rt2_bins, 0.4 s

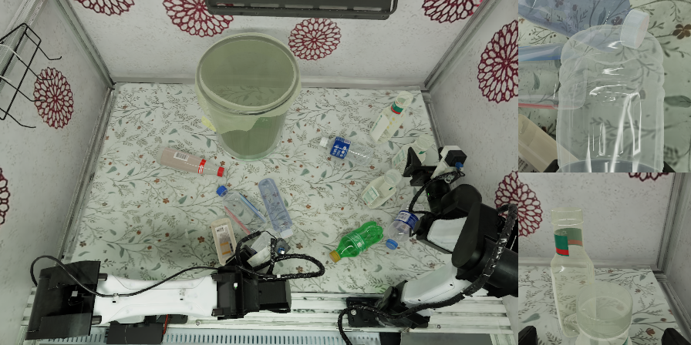R 396 -427 150, 100 2 -1, 2 -100 1, 80. L 114 37 81, 57 -17 -80, -66 -68 -32, 59. Camera -25 38 860, 44 -1 -90, 1 -100 2

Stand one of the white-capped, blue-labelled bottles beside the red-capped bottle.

0 106 126 133 130 142 131 36 140 145 158 154 135 111 132
